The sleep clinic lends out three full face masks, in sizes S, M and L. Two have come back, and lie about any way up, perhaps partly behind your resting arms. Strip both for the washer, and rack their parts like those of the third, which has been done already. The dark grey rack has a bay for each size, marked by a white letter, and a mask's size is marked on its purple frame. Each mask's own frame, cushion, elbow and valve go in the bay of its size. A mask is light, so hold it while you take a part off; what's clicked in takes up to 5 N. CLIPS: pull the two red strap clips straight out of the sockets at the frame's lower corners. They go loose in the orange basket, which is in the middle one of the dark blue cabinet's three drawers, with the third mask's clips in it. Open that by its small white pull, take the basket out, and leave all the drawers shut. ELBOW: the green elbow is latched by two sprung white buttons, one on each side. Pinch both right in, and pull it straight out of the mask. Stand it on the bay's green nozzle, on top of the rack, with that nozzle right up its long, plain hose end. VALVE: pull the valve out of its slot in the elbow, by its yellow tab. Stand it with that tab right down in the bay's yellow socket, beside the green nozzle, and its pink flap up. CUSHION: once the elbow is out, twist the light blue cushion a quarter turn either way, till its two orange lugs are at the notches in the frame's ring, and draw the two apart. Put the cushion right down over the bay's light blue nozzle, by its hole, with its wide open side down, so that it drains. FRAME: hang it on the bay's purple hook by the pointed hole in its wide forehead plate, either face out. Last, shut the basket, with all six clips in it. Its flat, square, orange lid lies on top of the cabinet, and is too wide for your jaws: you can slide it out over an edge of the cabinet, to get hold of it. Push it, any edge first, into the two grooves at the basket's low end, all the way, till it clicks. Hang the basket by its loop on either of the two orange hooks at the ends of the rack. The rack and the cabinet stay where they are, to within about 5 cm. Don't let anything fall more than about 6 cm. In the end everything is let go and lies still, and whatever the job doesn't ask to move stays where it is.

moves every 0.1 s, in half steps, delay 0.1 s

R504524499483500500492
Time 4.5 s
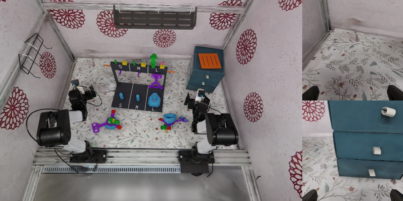C562 R572714379512520597599500488094 L396714389478528593597493525093

R508548497465500503492
R518534507461500504480
R525508521465502506484
R533488531468502507473
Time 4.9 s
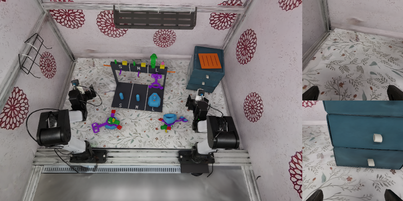C562 R574719379512533594599499487075 L396714389478528593597493525093

R534486532465502506481
R536482535465504506478
R536474538469504505488
R532470536478502504493
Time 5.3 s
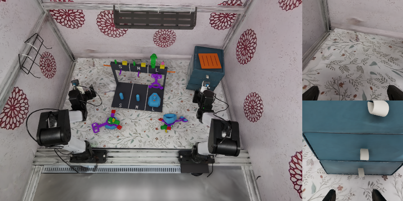C562 R581713387515545588599500483044 L396714389478528593597493525093

R527472533484502505500
R515494516485500504500
R505506506490498503500
R500506500494498502500
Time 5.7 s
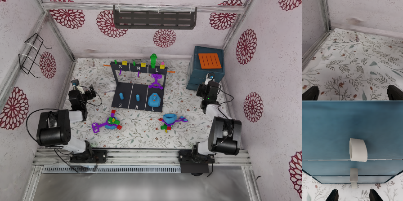C562 R585708392516550585598500481041 L396714389478528593597493525093

hold
R501496504
R501494504
R500494507
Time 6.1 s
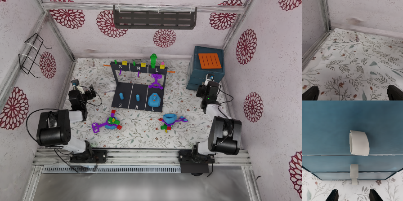C562 R585710391516553584598501481041 L396714389478528593597493525093

R500492507
R500492507
R500494503
hold
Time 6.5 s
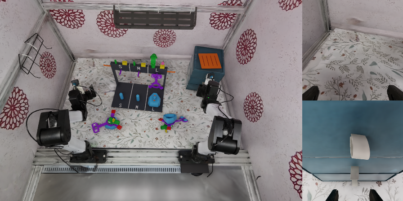C562 R585709392515552584598501481041 L396714389478528593597493525093

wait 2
R504504519 L528512494486512501500
R510508540504500499500 L555524487471524501500
R511522549502500499500 L580488493474534505500
R509528548502500499500 L598444504485542506500
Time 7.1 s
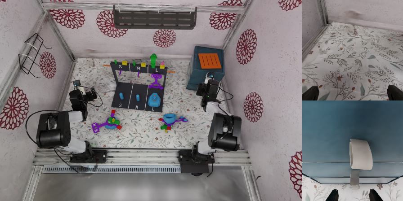C562 R586711395515553583598501481041 L399717388482536592598494521093

R504514532 L588436507489538506500
R503498520507500500500 L572456496486534505500
R501486512507500500500 L567490476476532505500
R500484510507500500500 L569504462469534505500
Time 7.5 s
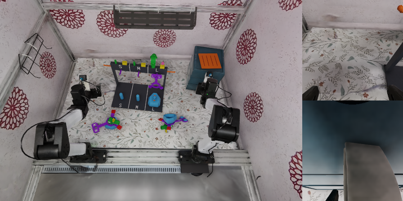C562 R587716399515555582598501481041 L412707389498539592600497504093

R500486507507500500500 L584470452476540505500
R500488507 L595436447485546506500
R500488507 L594416445494544505500
R500488507 L585416444496542505500
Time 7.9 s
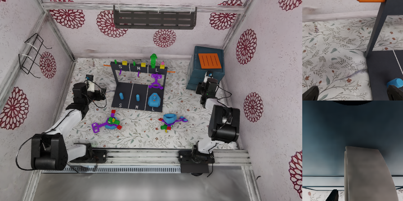C562 R587715400515554583598501482041 L424702382513548587599498486093

R501492504504500499460 L565452444489534506494
R500494503502500499460 L550482443482528506494
R501498502500500500482 L546490431479528505500
R500498500500500500488 L548484417479532505500
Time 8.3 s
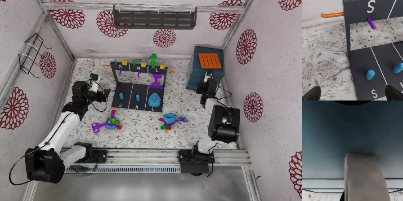C562 R587714400515553583598501482013 L434695374526551582596499471088

R500498500500500500488 L552452406488536504500
R498498501500500500488 L556430401495540504500
R497500475 L550430413500536503500
R493502450 L542440429501530502500
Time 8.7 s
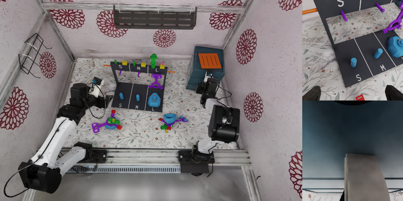C562 R587714400515553583598501481013 L442687362537555575590499456088

R486506414496500501490 L527468455498520501500
R483508386 L515486474497512500500
R482510379493498500490 L509492486498508501500
R481512380493498500490 L508488491500506500500
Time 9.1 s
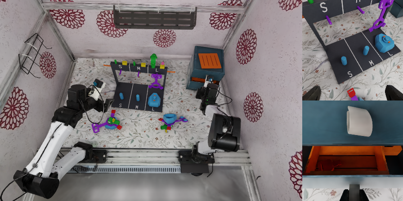C562 R585714389515553584598501481013 L445683355542556571586499449088

R482512392493498500490 L508484494503506500500
R482510399 L509484496504506499500
R484508418 L508482497504506499500
R486508431497498500490 L506488498
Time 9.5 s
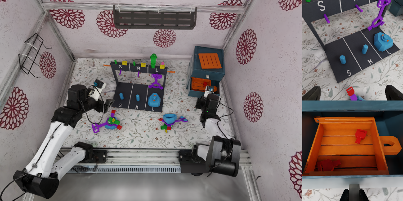C562 R583714373516554583598501481013 L446683355543557570585499448088

R488508444 L503490498
R489510451 L502496499
R492504459
R492498466502498499490
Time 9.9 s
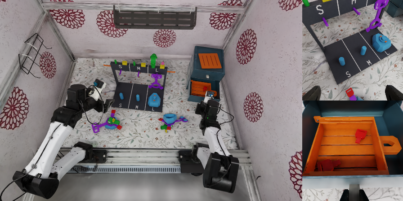C562 R582714365516554583598501480013 L446682354545556570585500447088

R494500475
R495500484
R497500492
R496500495
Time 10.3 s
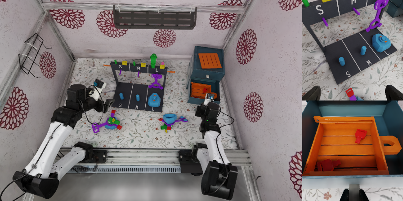C562 R581714362516554583598501480013 L446682354545555570584500446088

R496500495
R496500495
R498500497
hold
hold
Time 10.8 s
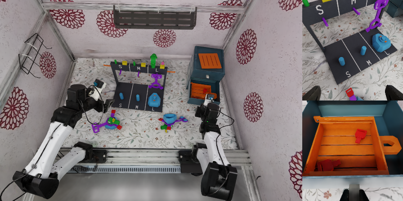C562 R581714361516554583598501480013 L446682354545555570584500446088

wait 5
R498498501502498499524
R498498501502498499524
R498498501502498499520
R502516493492504503500
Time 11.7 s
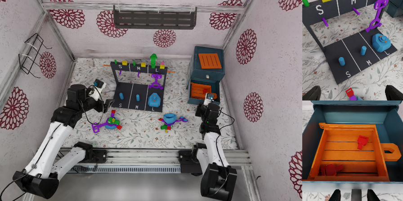C562 R580711362514549586599500483035 L446682354545555570584500446088

R504526489489506506500
R504526489489506506500
R504524489491506504500
R509522466479512505500
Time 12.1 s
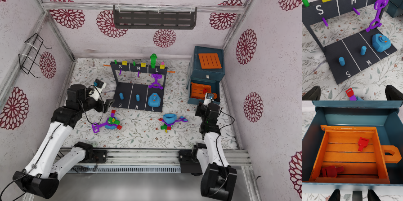C562 R580711362514549586599500484036 L446682354545555570584500446088

R513518443468518507500
R499484438468518504500
R484446445473518500500
R458454447469512498500
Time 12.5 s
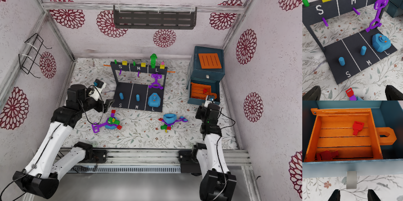C562 R580712356517559578598500478036 L446682354545555570584500446088

R445482439462510499500
R444510427453510497500
R448512424452512496500
R448506424455514496500
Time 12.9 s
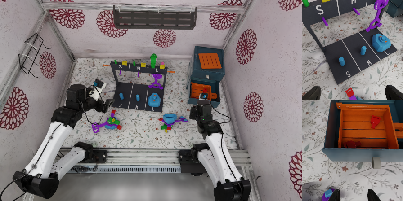C562 R567706350514571569598498483036 L446682354545555570584500446088

R448498427459516495500
R442496426463516497506
R441496427465518496506
R431496427469518495500
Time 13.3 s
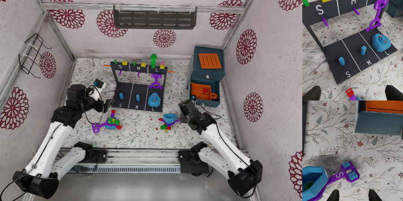C562 R553707340512585552599494487040 L446682354545555570584500446088

R422498426471518494500
R417500425477514492500
R414504424480512490500
R430506435486508491500
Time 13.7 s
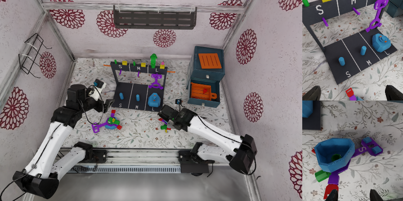C562 R535709330514591538599489490042 L446682354545555570584500446088

R443504447488506491500
R479496468494508495500
R500492483496508495500
R511490492498506494500
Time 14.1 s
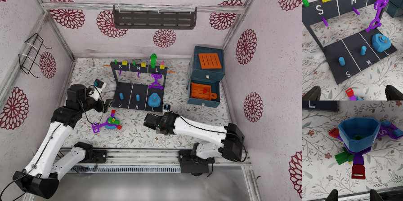C562 R525711323516593533599487490042 L446682354545555570584500446088

R512490493498504494500
R511490494500502493500
R511490494500500493500
R509492496500500493500
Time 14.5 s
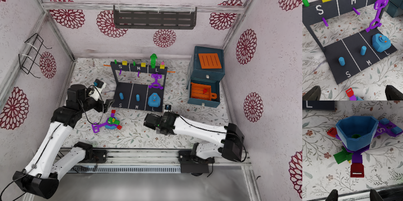C562 R525710322516593532598487488042 L446682354545555570584500446088

R509496498
R506498501
R504500502
hold
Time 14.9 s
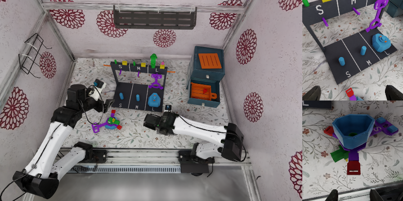C562 R526710322519593531598484488042 L446682354545555570584500446088

hold
hold
hold
R494516512504498505500
R489534523506496508500
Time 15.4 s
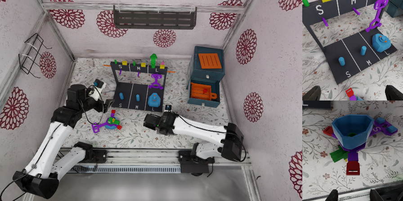C562 R526710322519593532598484488042 L446682354545555570584500446088

R495554526505496506500
R505564526
R512560523500500500500
R517556520499500496500
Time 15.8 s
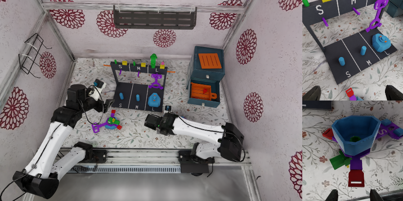C562 R527717324518593533598485488042 L446682354545555570584500446088

R511540512
R508526507
R502514506
R504512505
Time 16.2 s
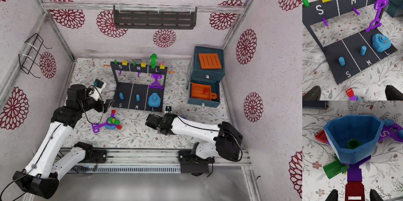C562 R528721326519593533598484488042 L446682354545555570584500446088

R507510502
R508512501
R507508500
R503504500
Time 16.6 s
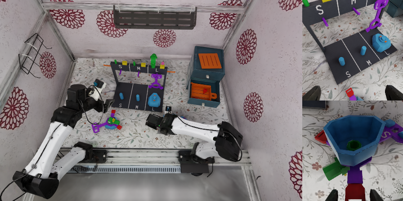C562 R528722326520592533598484488042 L446682354545555570584500446088

R501502502501500502460
R501500502501500502460
R500500500500500500478
R500500500500500503478
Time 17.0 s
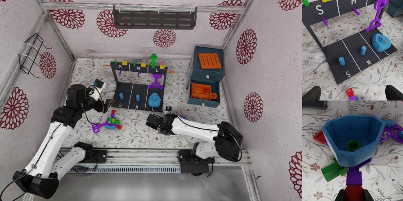C562 R529723326520592533598483488023 L446682354545555570584500446088

R500500500500500503478
R509474496498500497490
R516450491495500494490
R506430495498500497490
R493418500501500504490
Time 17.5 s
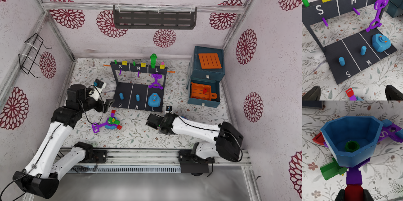C562 R530721326521592532598481488023 L446682354545555570584500446088

R491438502502500506490
R496460498
R502478496
R500482497
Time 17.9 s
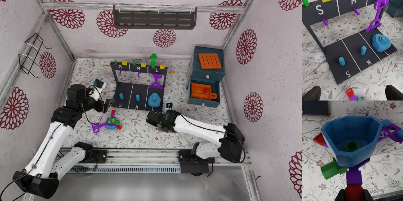C562 R529714326520592533598483488023 L446682354545555570584500446088

R496482498
R494482499
R494484499
R496488501
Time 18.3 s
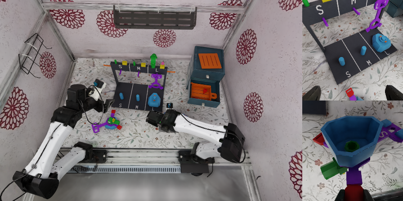C562 R529713326520592533598483488023 L446682354545555570584500447088

R499494498
hold
hold
hold
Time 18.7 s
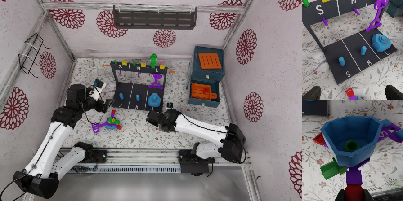C562 R529711326519592533598483488023 L446682354545555570584500447088

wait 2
R478492507509478498490 L514516489473492490500
R458484514518454497490 L526532478444484482500
R434472514526434498490 L547536475422480478500
R419464518534424499490 L557546475405476479500
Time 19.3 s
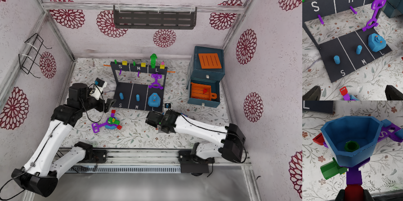C562 R526711325517592536598482500023 L449681353546560565585490449088

R408458516541420502490 L565548470399474485500
R404456514545420504490 L567546463397470489500
R399456508549422506490 L568540457404472494500
R395460503553422508490 L569538459408472501500
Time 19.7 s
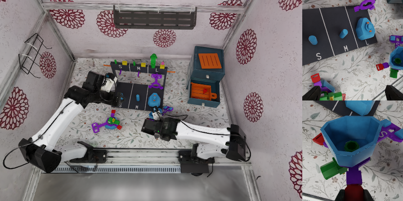C562 R513706324497586551591481537023 L461687353546581537588465468088

R396470495556424505490 L558536464424478504500
R399474488558426507490 L546532468438484506500
R402478483555430507490 L520524470459488505500
R407478479553434508490 L504516472472492503500
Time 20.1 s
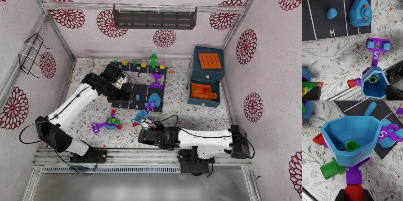C562 R500704319473574562569470566023 L472691352543589515590459487088

R424480484545450507490 L495512474480494503500
R438482486536462508490 L495510479484496502500
R456480498526480511490 L496510481487498502500
R468484504517490512490 L495510484487498502500
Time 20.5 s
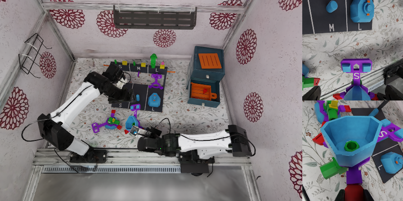C562 R492704315456564563547457577023 L472691351542590511591459492088

R478486507511498512490 L498508487490500503500
R483488508508500511490 L498508491492500503500
R485490506507502512490 L499506496
R485490506507502512490
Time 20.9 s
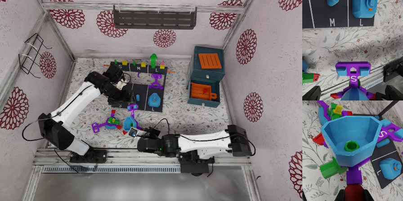C562 R490703314454562563544454577023 L472692349541591507591459494088

R485490506507504512490
R485490504503502510490
R488492501502502509490
R493498500
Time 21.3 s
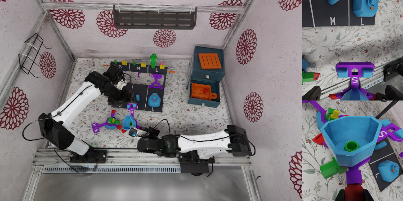C562 R489702315452559566546453575023 L472692349541591506591459494088

hold
R499504498
R502504499
R502506499
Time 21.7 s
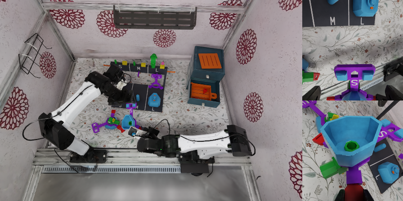C562 R488702315451557566548454575023 L472692349541591506591460494088

R502504499
R502504499
R502504499
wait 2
L514514509505498496500
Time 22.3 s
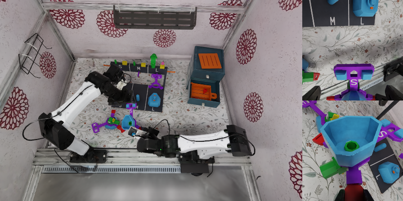C562 R488702315451557566548454575023 L472692349541591506591459494088

L527530520509494496500
L530550510504496499500
L522564496500498503500
L510546497
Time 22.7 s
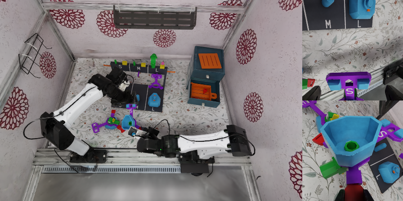C562 R488702315451557566548454575023 L476696349542590508591458493088

L501530502
L498514507
L495512504
L494514502
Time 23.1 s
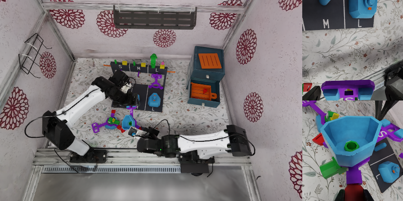C562 R489702315452558566548454575023 L477699349542590508591458493088

L493514500
L493512500
L494508499
L497504500498498501460
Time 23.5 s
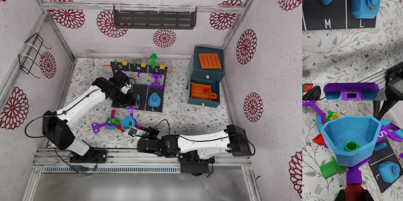C562 R489702315452558566548454575023 L477701349541591508591459494088

L498502501500498500460
L500500500500500500460
L500500500500500500460
L500498500500500500460
